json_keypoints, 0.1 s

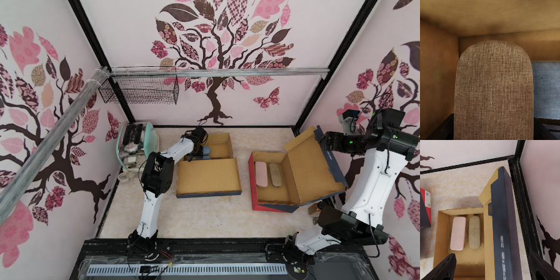R 329 -424 372, 64 4 -77, -6 -99 -10, 78. L 487 165 49, 39 19 -90, 6 -98 -18, 70. Camera -102 31 887, 64 2 -77, 4 -100 0
{"right": {"points": [252.6, -428.7, 463.7, 332.4, -375.4, 376.5, 326.5, -472.9, 366.8]}, "left": {"points": [439.9, 142.4, 156.6, 489.6, 120.2, 40.5, 484.6, 209.1, 56.6]}}

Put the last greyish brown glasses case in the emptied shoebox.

{"right": {"points": [246.4, -441.3, 461.1, 325.6, -382.9, 376.7, 323.3, -480.2, 364.3]}, "left": {"points": [441.3, 140.7, 160.0, 492.6, 117.8, 44.5, 487.4, 207.5, 60.5]}}
